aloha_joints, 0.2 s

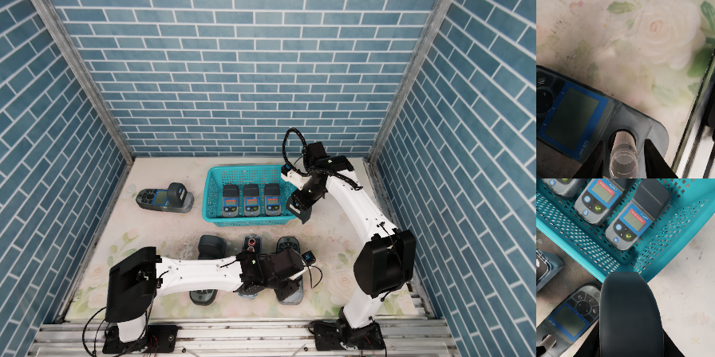R joints 16 98 95 -69 -9 -27, 356 -175 195, 24 24 -94, 70 -71 0, 41. L joints -74 107 75 -24 -5 -8, 140 -143 87, 23 -50 -83, -91 -42 1, 37. Camera -131 -52 890, 64 -2 -76, -2 -100 1
[-1.297, 1.865, 1.301, -0.427, -0.083, -0.142, 0.39, 0.279, 1.703, 1.652, -1.204, -0.160, -0.473, 0.43]

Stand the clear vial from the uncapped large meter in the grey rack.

[-1.297, 1.889, 1.279, -0.408, -0.090, -0.149, 0.39, 0.279, 1.703, 1.652, -1.204, -0.160, -0.473, 0.32]
